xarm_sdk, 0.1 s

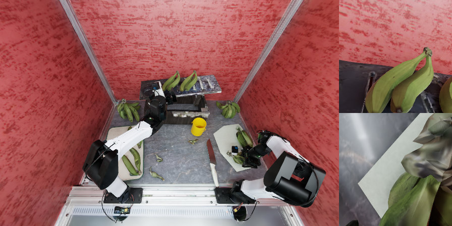R 172 -401 65, -8 17 -98, 95 -29 -13, 57. L 476 86 358, 100 -8 3, -9 -95 30, 90. Camera -51 59 797, 63 -1 -77, 0 -100 1
right.set_servo_cartesian([171.5, -401.1, 65.5, -172.6, -7.6, 71.9])
right.set_gripper_position(533)
left.set_servo_cartesian([476.5, 85.6, 357.7, 83.4, -72.4, 91.7])
left.set_gripper_position(845)

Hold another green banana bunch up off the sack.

right.set_servo_cartesian([172.7, -404.2, 91.2, -172.4, -7.5, 71.9])
right.set_gripper_position(538)
left.set_gripper_position(850)
